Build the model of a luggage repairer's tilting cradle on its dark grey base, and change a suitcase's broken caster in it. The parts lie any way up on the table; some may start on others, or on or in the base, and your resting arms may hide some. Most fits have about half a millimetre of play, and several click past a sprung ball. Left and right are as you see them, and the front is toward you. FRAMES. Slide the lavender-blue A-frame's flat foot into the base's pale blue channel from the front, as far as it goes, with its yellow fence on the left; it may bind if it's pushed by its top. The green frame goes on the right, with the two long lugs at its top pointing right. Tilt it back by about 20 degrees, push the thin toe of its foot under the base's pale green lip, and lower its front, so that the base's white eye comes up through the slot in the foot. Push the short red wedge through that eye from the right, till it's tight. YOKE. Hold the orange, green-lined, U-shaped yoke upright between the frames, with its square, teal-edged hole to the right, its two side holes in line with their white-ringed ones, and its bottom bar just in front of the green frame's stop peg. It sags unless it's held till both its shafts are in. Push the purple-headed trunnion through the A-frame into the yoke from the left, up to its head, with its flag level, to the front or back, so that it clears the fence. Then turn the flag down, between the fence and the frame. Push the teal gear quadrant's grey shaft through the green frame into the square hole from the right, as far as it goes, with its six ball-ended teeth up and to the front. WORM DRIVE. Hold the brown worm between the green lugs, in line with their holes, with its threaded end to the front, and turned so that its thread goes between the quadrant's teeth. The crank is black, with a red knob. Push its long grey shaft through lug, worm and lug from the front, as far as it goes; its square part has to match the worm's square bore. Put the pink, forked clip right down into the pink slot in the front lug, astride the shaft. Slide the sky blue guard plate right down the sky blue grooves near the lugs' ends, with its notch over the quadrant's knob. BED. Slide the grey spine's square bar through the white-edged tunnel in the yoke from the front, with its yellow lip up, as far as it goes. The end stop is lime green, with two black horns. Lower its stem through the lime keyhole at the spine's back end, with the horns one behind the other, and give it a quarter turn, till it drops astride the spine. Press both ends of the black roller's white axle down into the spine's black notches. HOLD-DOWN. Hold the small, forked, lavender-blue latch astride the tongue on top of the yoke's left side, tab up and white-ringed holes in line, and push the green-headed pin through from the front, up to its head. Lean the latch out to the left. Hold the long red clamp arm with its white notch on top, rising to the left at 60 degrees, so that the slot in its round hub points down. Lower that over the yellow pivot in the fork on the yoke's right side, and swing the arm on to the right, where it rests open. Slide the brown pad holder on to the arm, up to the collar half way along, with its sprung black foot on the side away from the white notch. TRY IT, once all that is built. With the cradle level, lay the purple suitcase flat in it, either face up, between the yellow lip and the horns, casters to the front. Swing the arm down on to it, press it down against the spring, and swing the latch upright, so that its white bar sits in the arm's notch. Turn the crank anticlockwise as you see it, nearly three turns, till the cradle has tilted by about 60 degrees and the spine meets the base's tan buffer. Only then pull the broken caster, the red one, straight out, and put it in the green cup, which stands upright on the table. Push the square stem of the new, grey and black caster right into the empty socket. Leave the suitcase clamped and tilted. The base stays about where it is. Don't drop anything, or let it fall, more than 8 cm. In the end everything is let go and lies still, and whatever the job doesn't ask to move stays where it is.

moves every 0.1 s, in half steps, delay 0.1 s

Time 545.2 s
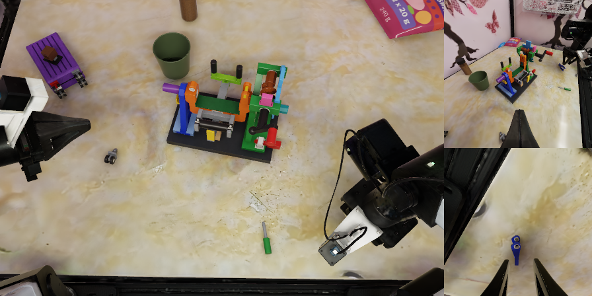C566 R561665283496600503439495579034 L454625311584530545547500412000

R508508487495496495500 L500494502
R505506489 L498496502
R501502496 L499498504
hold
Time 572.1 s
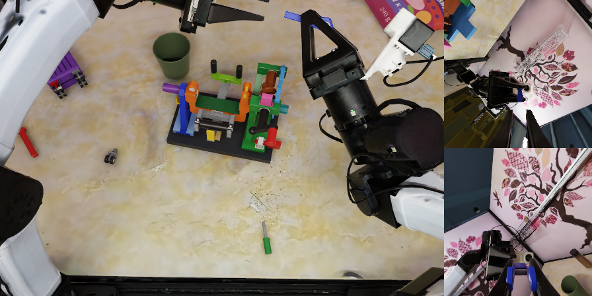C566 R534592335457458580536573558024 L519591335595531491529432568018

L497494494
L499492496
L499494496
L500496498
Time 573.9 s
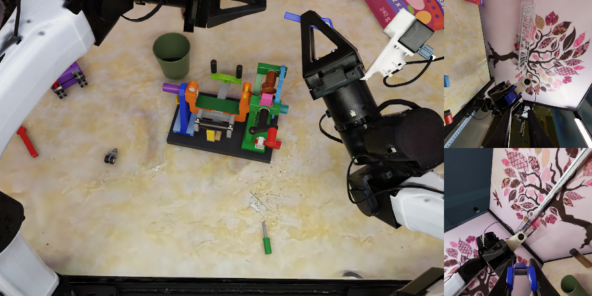C566 R534592335457458580536573558024 L520588336598517497517402496023

L506466487627510472500
L504464483627510472500
L501466478627508472500
L500466472627506472500
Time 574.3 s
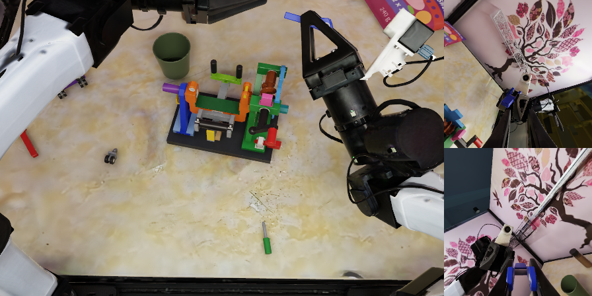C566 R534592335457458580536573558024 L519586334600507498505417444025

L498470466625502472506
L495470462625500470506
L493474461615500471500
L493478463606498474500
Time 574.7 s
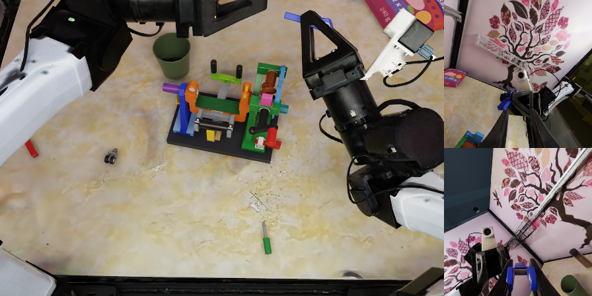C566 R534592335457458580536573558024 L518584330600496497495458409030

L494482467588498479500
L496488470574496480500
L497494476555496485500
L500500484537496489500
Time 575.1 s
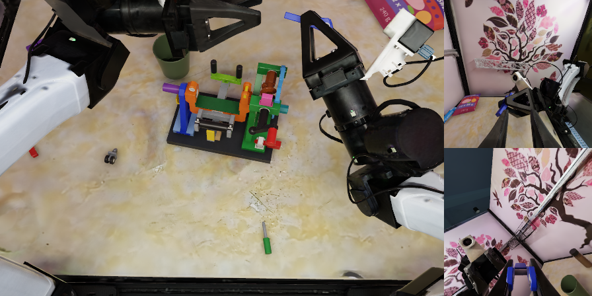C566 R534592335457458580536573558024 L516583325599490493492498400030

R496500499489490511490 L503502492521496493500
R490502497481480523490 L505500495513498494500
R487496494466468537490 L506502499507498495500
R483492490457458546490 L506504501
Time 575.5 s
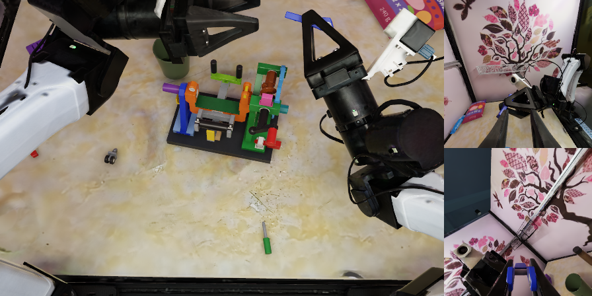C566 R534592335457458580529577556024 L516582323599487492493510401030

R482482484451450555490 L506508503
R479474478445446561490 L506510503
R479470478447446559490 L507508505
R481468478449450557490 L505506507
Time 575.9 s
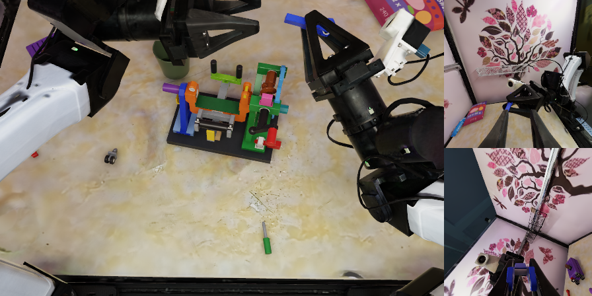C566 R533590332450462578496591542024 L516582322599487491492512401030

R484472482456458546490 L503504510
R486476484461464539490 L503504510
R488476487473472528490 L503504510
R493476489482480520490 L503506508
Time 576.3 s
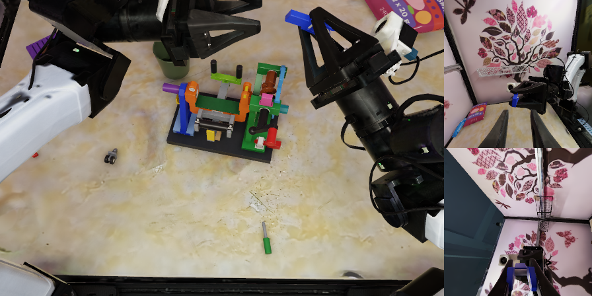C566 R531586328444464575468593520024 L516582323599486491493513401030

R491480493490486513490 L503506506
R494480497495492507490 L502506504
R494480499497494504490 L502506504
R496480499 L500506502
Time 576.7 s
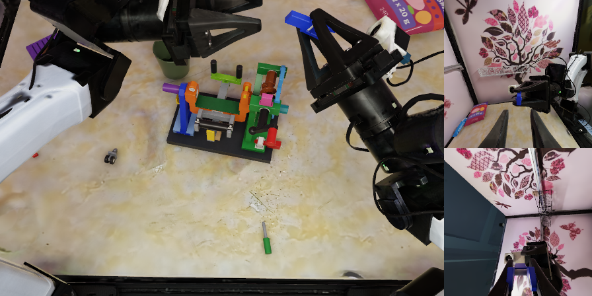C566 R531586327443466574462592513024 L516582323599486492494512401030

R496478499
R496478499
R498482498
R498490498
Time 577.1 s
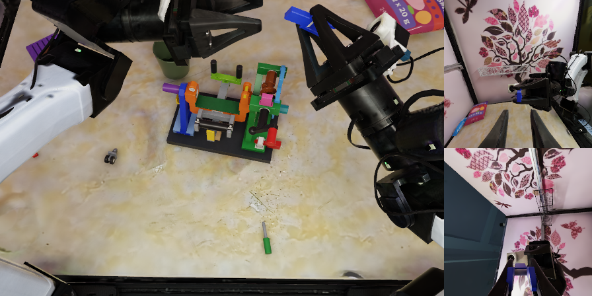C566 R530584327442465574460591512024 L517582323599486492494512401030

hold
hold
hold
L512500500498498502500
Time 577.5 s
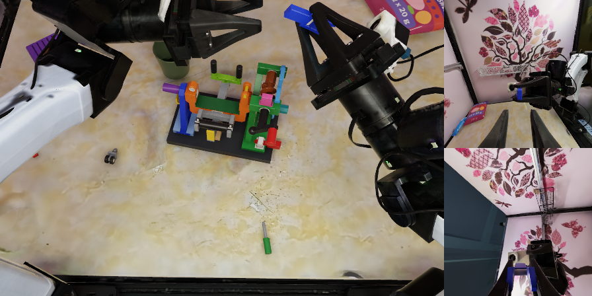C566 R530584327441465573460591511024 L517583323599486492494512401030

L524500499
L524498499
L524490501
L521484505
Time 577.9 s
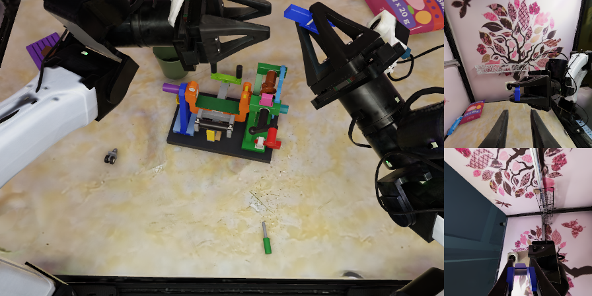C566 R530584327441465573460591511024 L519585322599488492493509401030

L521480503504496498500
L514480502506498497500
L514480500506498497500
L514478502508498497500
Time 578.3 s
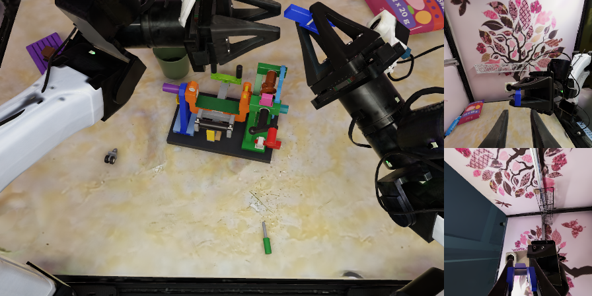C566 R530584327441465573460591511024 L522585322599488493494508400030

L518478498508500497500
L518476498508500497500
L512478498506500497500
L506480501506498497500
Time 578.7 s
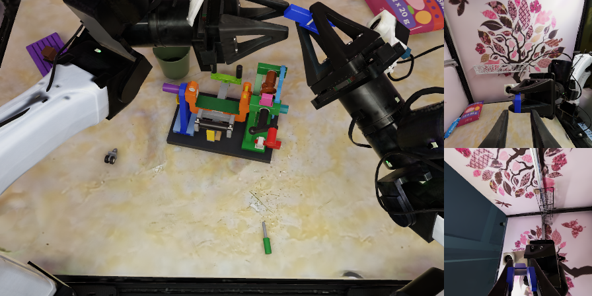C566 R530584327441465573460591511024 L524584322599488492493508401030

L502482502506498497500
L502482502506498497500
L502480502506498497500
L502480500508500497500
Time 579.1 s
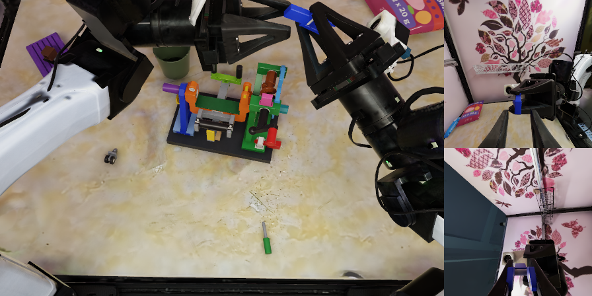C566 R530584327441465573460591511024 L525584322599488493494508401030

L502484500506500497500
L500490500
hold
L500498500502500500470
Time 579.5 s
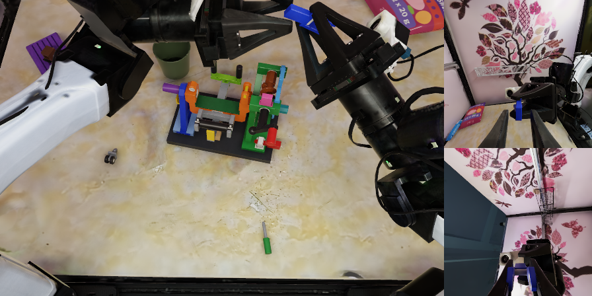C566 R530584327441465573460591511024 L525582322599487493494510401030

L500498500502500500470
L500498500500500500488
L500500500500500500494
L500500500500500500494
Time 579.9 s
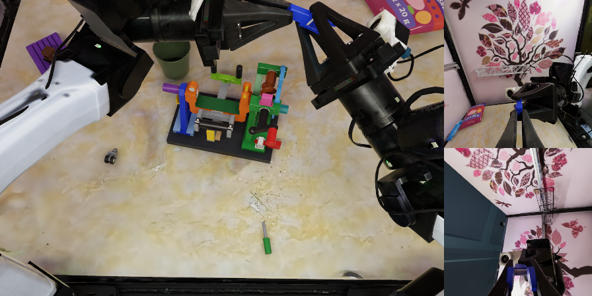C566 R530584327441465573460591511025 L525582322599487493494511401007

L500500500500500500494
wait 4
R500502500502500500514
R500502500502500500511
R500502500500500500510
R500504500
R498506502
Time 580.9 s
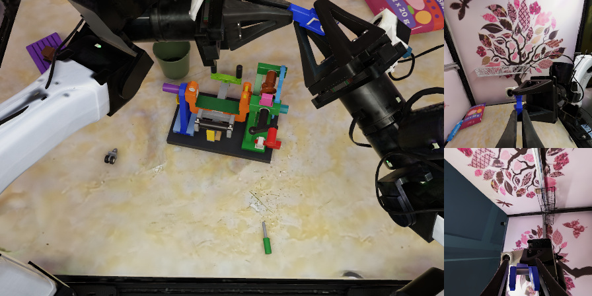C566 R530583327442464573460591512035 L525582322599487493494511401007

R498506502
R509514491
R516518482
R519524473
R516522480
R512522486
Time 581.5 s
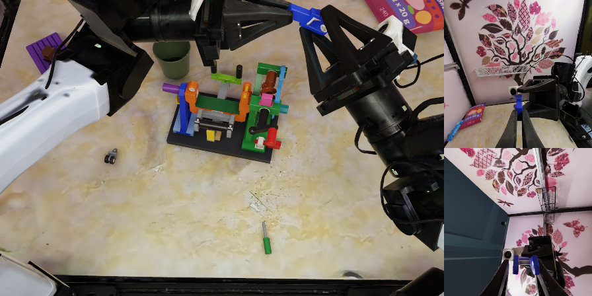C566 R532583324442463573459590513035 L525582322599487492494511401007

R513522488
R514524486
R514524486
R513522488
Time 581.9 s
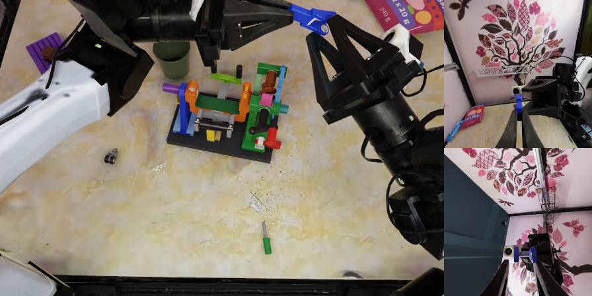C566 R534584322442463573459590514035 L525582322599487492494511401007

R511526489496498497500
R505528493494498497500
R502530498492498497500
R500528500492498497500
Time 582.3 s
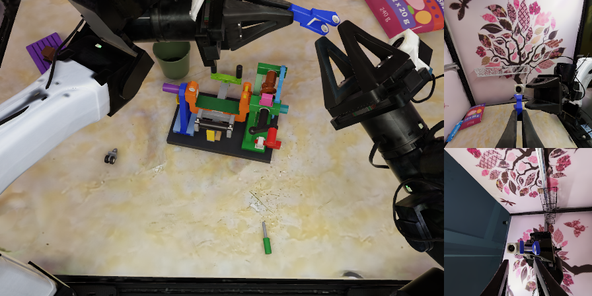C566 R536584320443461572459590516035 L525582322599487492494511401007

R498526502492498497500
R498526502492498497500
R498526502492498497500
R498522502494498497500
R500514502
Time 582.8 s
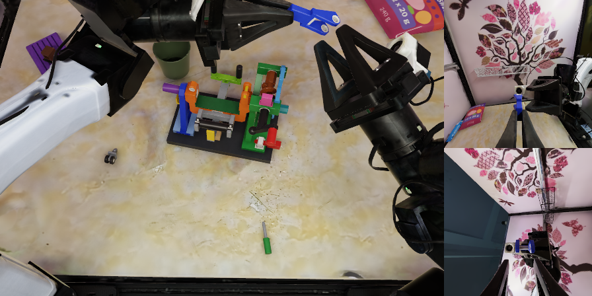C566 R536586320442463573460591514035 L525582322599487492494511401007

R500506500
hold
hold
hold
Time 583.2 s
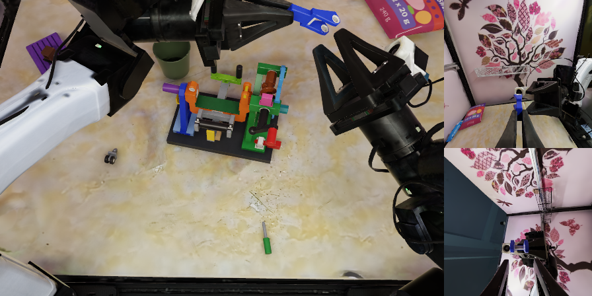C566 R536587320441465573460591512035 L525582322599487492494511401007

hold
R495528495498502484500 L504508518486492504494
R488556487496504466500 L509516537475482507494
R486592472497508444500 L514526563459470513494
R487616461497512426500 L516532579448462519494
R489640449497514412500 L513546589441454524494
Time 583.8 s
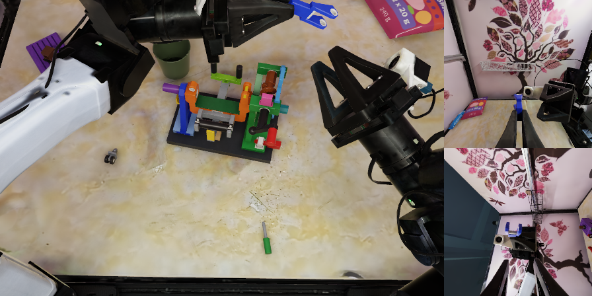C566 R535594316438474574474596511035 L526584328600491503503500400007

R495654446497518400500 L510562592435448529494
R501662447496522394500 L499580585434444535494
R508666451498526391500 L490590578432444539494
R512662452498528393500 L474598564437442542494
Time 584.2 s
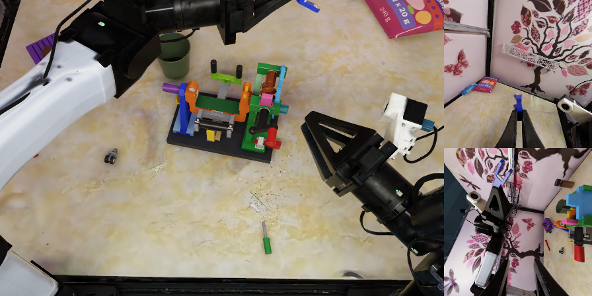C566 R533611304434499575513598513035 L528591341596508528529474408007

R520658453501530395500 L460600553439442546494
R526642450505530401500 L446606535444444550494
R528630452508530404500 L434604523446444553494
R526630450508528406500 L420602504449446559494
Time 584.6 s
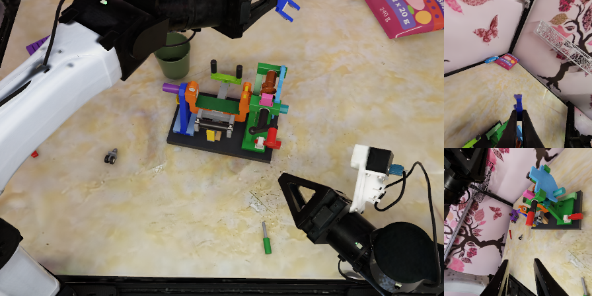C566 R528632291442529576556582512035 L523604350580539546560461430007

R526624450509526410500 L408598492452448563494
R520596455512522420500 L396588477456450566494
R513576458513520432500 L385582466460452568494
R507560463513516442500 L388564460466458563494
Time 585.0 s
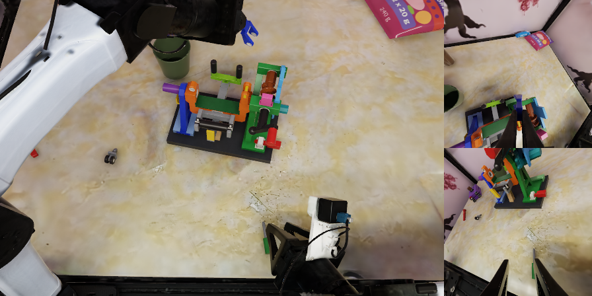C566 R527656279466555576590542510035 L510617350551569552585470456007

R506550465511514448500 L394550457471464560494
R505538473513510458500 L410532461478472549494
R503532477513508462500 L425522465483478542494
R502522484512504468500 L446512473488484530494
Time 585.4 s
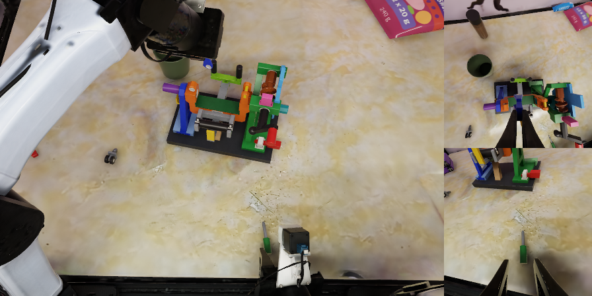C566 R525668272486561578599515507035 L496623345521585548596491473007

R498516486511502474500 L463506481493488521494
R501504492508500483500 L478504487494492513494
R506496497508500487500 L489502491497496506494
R508490501507498491500 L495502495
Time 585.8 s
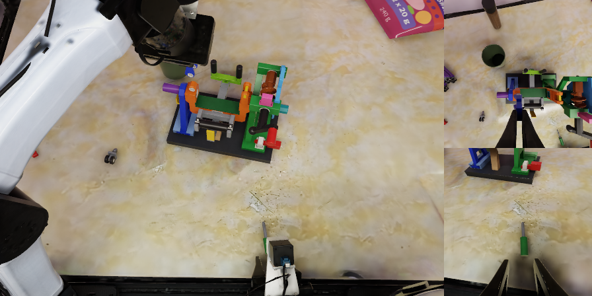C566 R524672270493560579600505506035 L490624342510588546598500478007

R506490501507498491500 L498502496
R504490501507498491500 L498502496
R504490501507498491500 L498502496
R504492501507498493500
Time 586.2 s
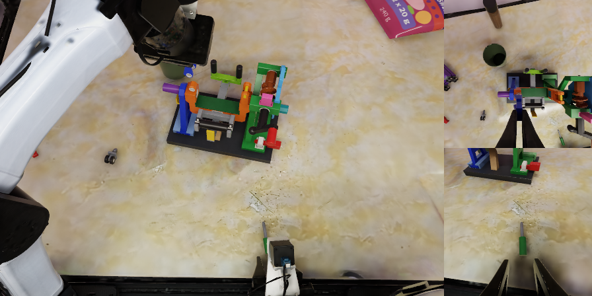C566 R524671270493560579600504505035 L490624342509588546598501478007

R504494503507498495500
R504494503506498497500
R501494504
R499496504
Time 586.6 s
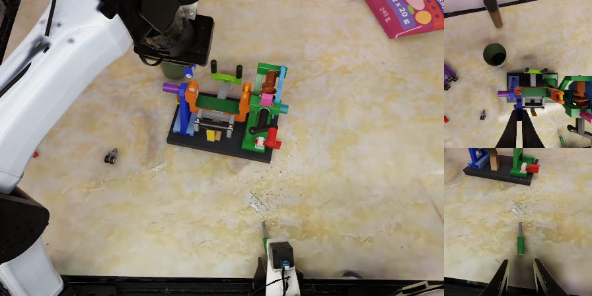C566 R525671269495559580600501506035 L490624342509589546598501479007

R498496502
hold
hold
hold
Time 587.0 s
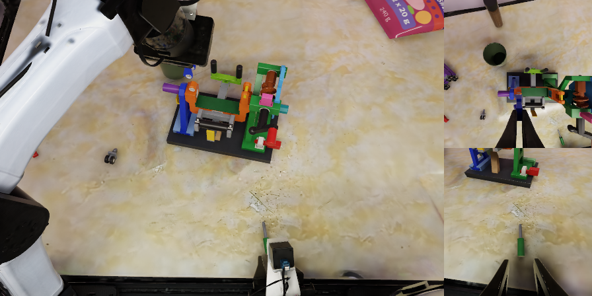C566 R525670270494558581600501506035 L490624342509589545598501479007

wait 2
R497504506
R494508513
R494512519
R499514524
R501516524
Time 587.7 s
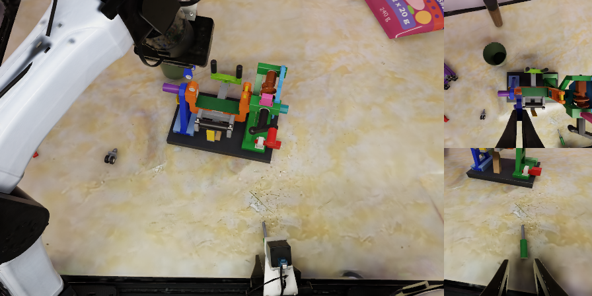C566 R524671271493558581600502507035 L490624342509589545598501479007

R501514520
R496514519
R498514518
R499514520
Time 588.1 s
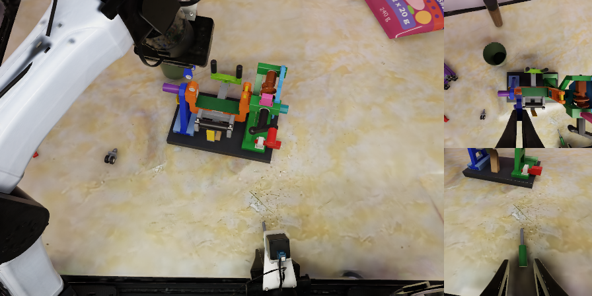C566 R524673273494558581600501507035 L490624342509589545598501479007

R499514520
R501514520
R503514520
R502512516
